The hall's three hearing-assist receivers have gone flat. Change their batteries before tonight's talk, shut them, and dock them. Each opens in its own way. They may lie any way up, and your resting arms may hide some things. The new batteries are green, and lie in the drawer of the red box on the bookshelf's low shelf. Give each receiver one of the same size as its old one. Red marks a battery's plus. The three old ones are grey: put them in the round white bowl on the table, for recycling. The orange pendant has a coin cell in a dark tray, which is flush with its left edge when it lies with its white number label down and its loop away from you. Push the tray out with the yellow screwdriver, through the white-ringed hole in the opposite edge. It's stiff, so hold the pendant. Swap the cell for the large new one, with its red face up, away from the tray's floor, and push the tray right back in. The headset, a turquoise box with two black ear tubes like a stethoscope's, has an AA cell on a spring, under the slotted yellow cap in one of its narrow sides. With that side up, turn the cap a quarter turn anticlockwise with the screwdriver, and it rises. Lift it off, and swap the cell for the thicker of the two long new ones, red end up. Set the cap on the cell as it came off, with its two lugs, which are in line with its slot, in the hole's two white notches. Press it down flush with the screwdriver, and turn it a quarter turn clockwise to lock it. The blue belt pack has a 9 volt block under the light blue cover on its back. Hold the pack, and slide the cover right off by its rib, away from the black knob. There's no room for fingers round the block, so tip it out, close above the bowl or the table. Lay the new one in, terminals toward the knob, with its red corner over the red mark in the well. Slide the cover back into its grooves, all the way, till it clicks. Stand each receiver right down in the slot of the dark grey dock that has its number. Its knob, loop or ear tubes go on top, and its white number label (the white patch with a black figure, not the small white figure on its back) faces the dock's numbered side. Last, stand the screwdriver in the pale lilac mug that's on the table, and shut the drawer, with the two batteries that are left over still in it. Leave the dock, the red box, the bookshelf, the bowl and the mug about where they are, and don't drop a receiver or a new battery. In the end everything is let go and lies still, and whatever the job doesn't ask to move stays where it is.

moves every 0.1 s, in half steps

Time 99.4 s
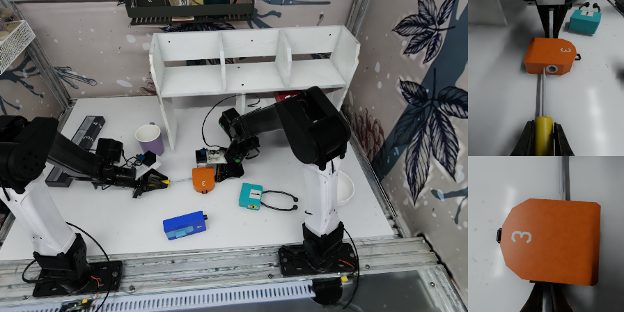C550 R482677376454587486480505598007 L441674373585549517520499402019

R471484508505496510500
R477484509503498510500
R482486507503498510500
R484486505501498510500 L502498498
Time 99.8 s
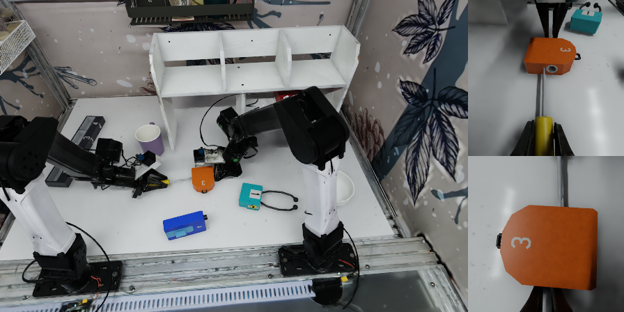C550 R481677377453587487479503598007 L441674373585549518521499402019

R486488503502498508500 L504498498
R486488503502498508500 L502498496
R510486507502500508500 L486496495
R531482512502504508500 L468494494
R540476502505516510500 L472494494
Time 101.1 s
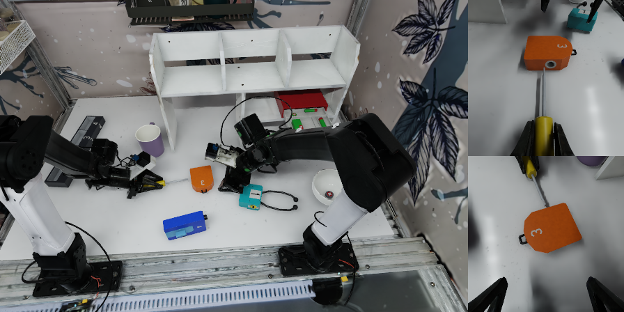C550 R487664370440578516516492598087 L438674372585549516519499402019

R558494495508568494500 L500496500
R562496495510570495500 L500496500
R566498498510572495500
R568500498510574495500
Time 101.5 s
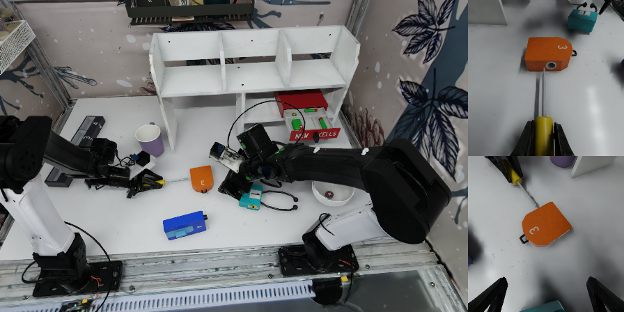C550 R489660366443575533539490591087 L437673372585549517520499402019

R570500502510574495500
R572504504510576495500
R576510506510578495500
R578520508510578495500
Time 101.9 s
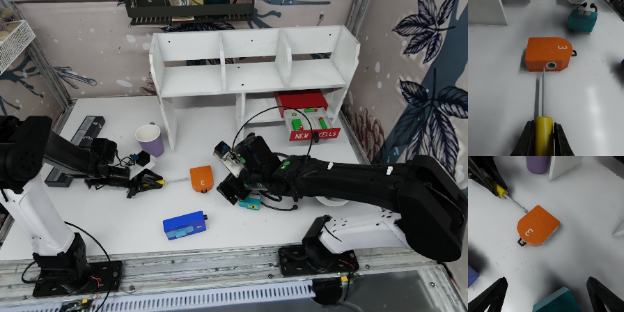C550 R491656362450570551563490577087 L437673372585549517520499402019

R582524508510578495500
R583526513512580497500
R583524515516580499500
R583524517518580499500
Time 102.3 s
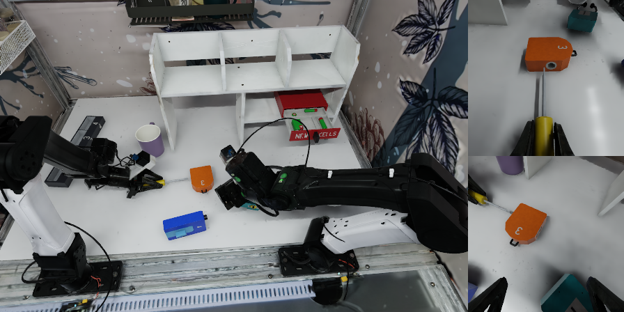C550 R494657360462567563582492557087 L437673372585549517520499402019

R583524517520580499500
R585522517520580497500
R585518515522578497500
R585510517526578499500
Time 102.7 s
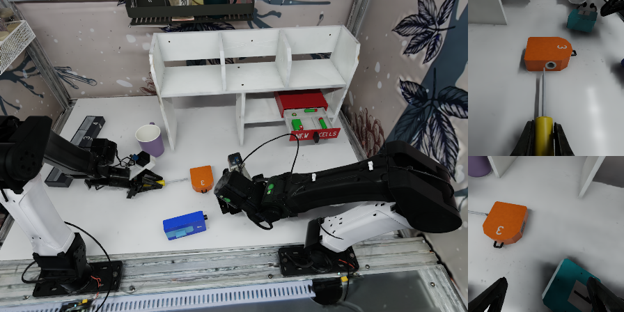C550 R498662358479566572594494533087 L437673372585549517520499402019

R579498518528576502500
R575488518532574504500
R573482518534570504500
R571480518532556498500
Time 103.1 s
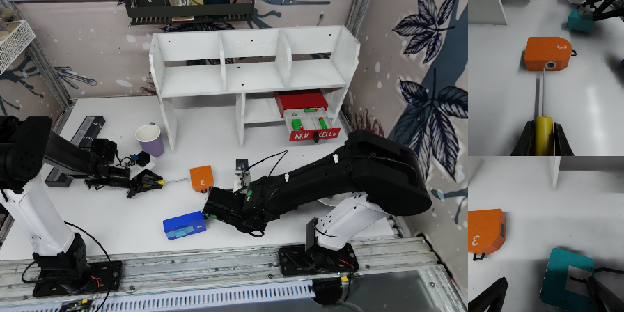C550 R501665357497563578600499504087 L437673372585549517520499402019

R571478516532554496500
R569476514532554496500
R565476514531544492500
R563474515529530488500
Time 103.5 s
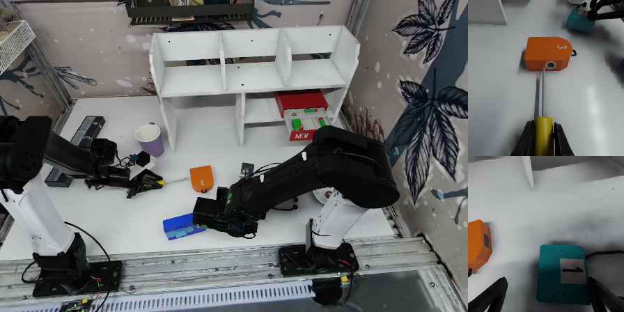C550 R502666356511561578599504484087 L437673372585549517520499402019

R559468519527518485500
R551466519525510481500
R545468520523506479500
R543468520523502477500
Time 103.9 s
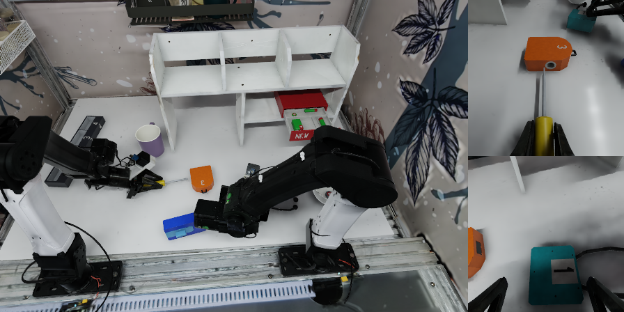C550 R505665356515559579597506476087 L437673372585549517520499402019

R537472520521500479500
R531476518519500481500
R525480513515500485500
R520486509513500489500
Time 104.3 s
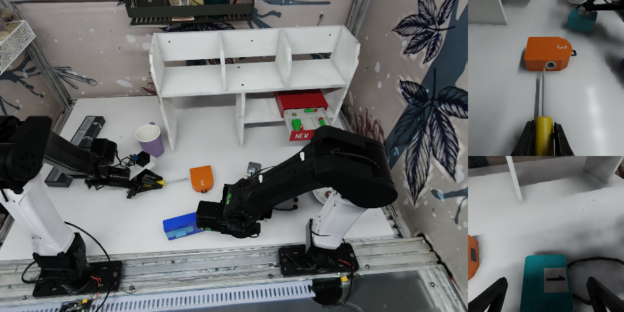C550 R508663357519553582597501477087 L437673372585549517520499402019

R512490507508500492500
R506496504
hold
hold
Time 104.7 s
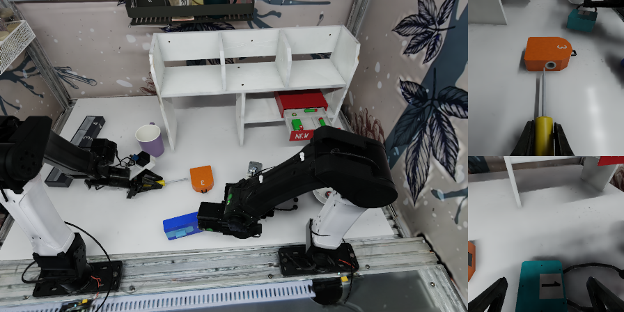C550 R510661358520550584597499477087 L437673372585549517520499402019

hold
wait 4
R498510504
R495516510498498502500
R493522512
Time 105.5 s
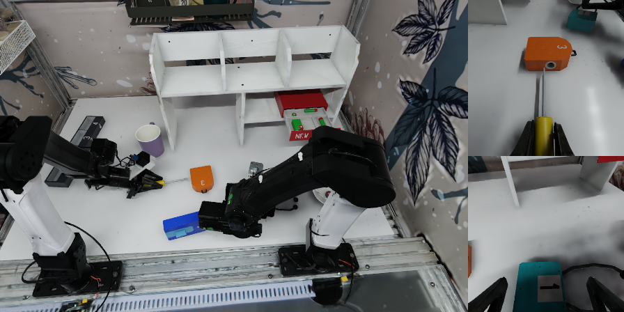C550 R510663359521550584597499476087 L437673372585549517520499402019

R487524511498494502500
R483524509498494502500
R484524507498494502500
R486524505
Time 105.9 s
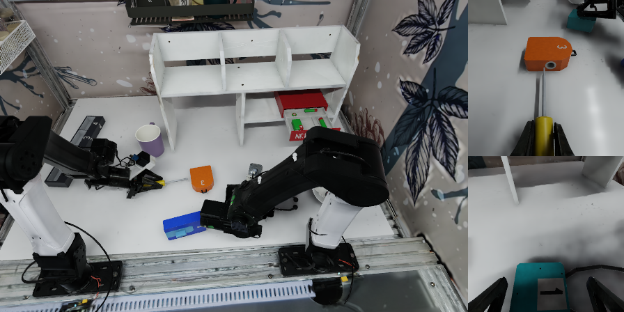C550 R510667360520550584597499477087 L437673372585549517520499402019

R488522503
R488518503
R488516503
R488518503
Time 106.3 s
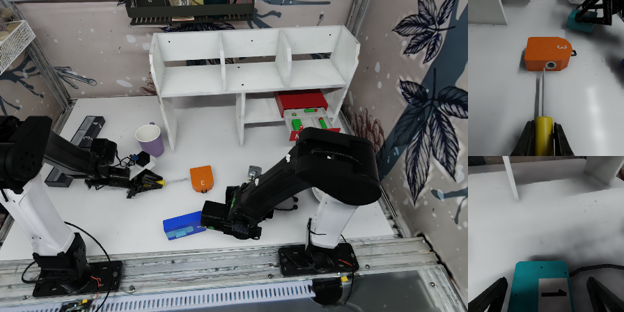C550 R510670361520550584597499477087 L437673372585549517520499402019

R490518501
R492512502
R490506501
R490502501
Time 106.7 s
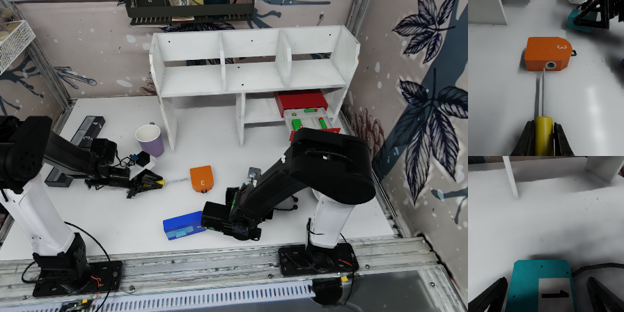C550 R510671361520550584597499478087 L437673372585549517520499402019

R492502500
R492502500
R492502500
R494502500
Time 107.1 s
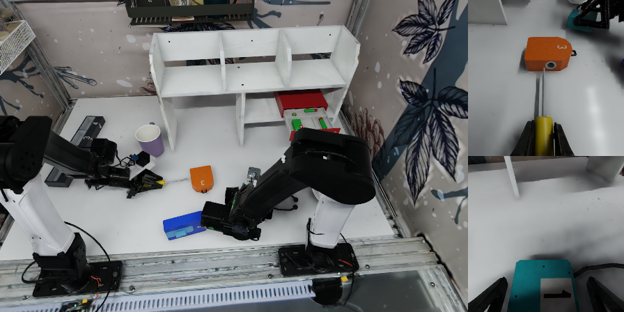C550 R509671361519550584598500478087 L437673372585549517520499402019

R496502500
R496502500
hold
hold
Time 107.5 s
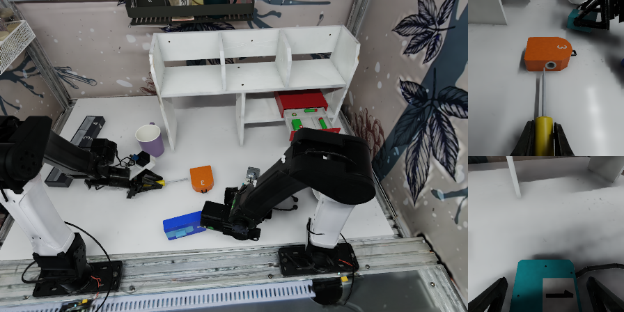C550 R509671361519550584598499479087 L437673372585549517520499402019

hold
hold
hold
hold
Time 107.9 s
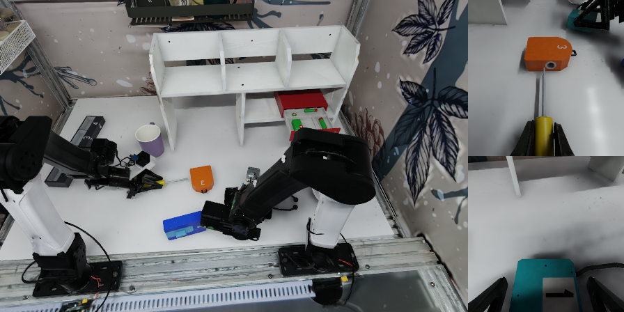C550 R509672361518551584598499479087 L437673372586549517520499402019

R500500500500500502460
R500500500500500502460
R498500498500500502460
R498502498500502502460
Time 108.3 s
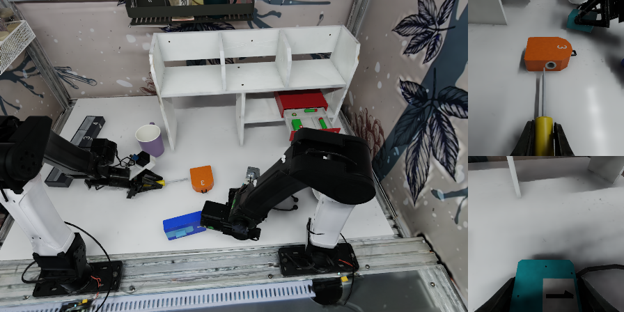C550 R509671361519550584598499479064 L437673372586549517520499402019

R498502498500502502460
R500502498500502504460
R500492498
R500482498
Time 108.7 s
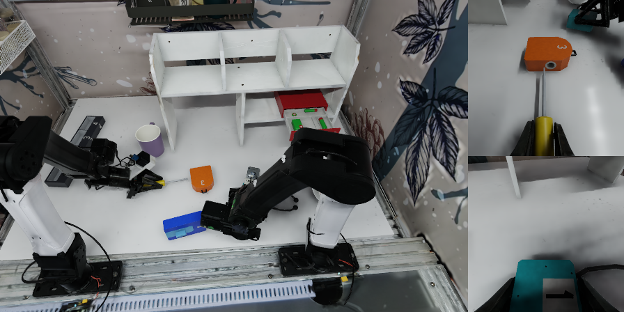C550 R509671361519551584598499479064 L437673372586549517520499402019

R500472500
R498462500
R496464504
R496468504
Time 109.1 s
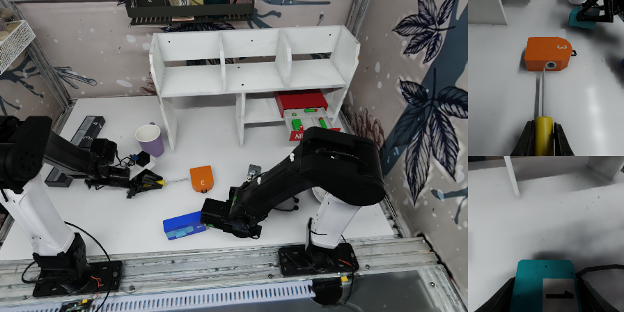C550 R509669360519553583598500478064 L437673372586549517520499402019

R498476506506500498490
R498478506506498498490
R496476508508498498490
R494476506508498498490
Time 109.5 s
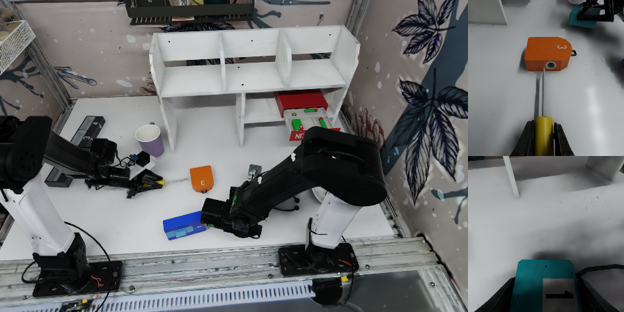C550 R510669360519554582597500478064 L437673372586549517520499402019

R496478506508498498490
R498482506506500498490
R500486506506500498490
R500490506506500498490
